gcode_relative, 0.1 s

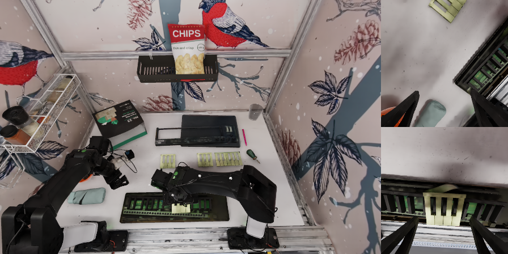R 141 -13 74, 11 1 -99, 6 -100 -1, 89. L 239 254 113, 18 -24 -95, -79 -61 0, 89. Camera -131 -52 874, 65 -1 -76, -2 -100 0

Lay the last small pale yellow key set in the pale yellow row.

T1 G91 G1 X-1.9 Y1.2 Z-0.8 A0.1 B0.0 C0.0 S89.2
T2 G91 G1 X-0.7 Y1.5 Z0.8 A0.0 B-0.1 C-0.3 S89.2
